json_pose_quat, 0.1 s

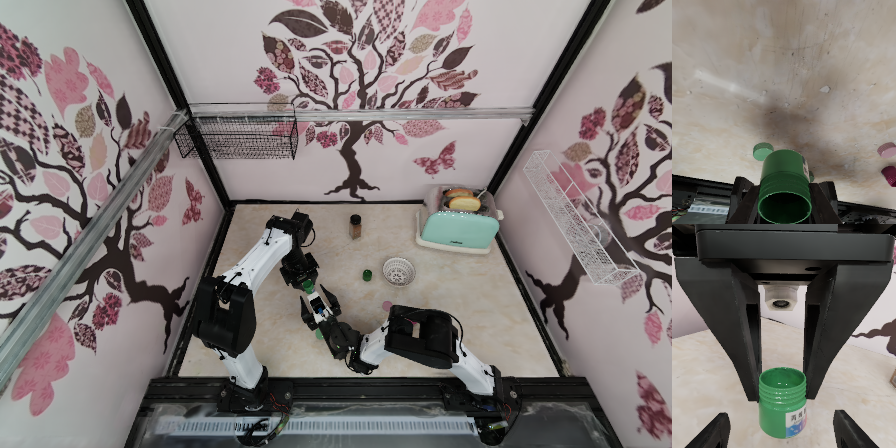R 251 156 116, 87 48 5, 47 -87 15, 66. L 271 170 137, -11 -21 -97, 49 -86 13, 29. Camera -124 72 885, 65 1 -76, 0 -100 -2
{"right": {"position": [0.251, 0.156, 0.116], "rotation": [0.128, -0.654, -0.221, -0.712], "gripper": 0.066}, "left": {"position": [0.271, 0.170, 0.137], "rotation": [0.087, 0.962, 0.246, -0.079], "gripper": 0.029}}

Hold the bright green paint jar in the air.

{"right": {"position": [0.264, 0.162, 0.109], "rotation": [0.129, -0.656, -0.235, -0.706], "gripper": 0.064}, "left": {"gripper": 0.019}}
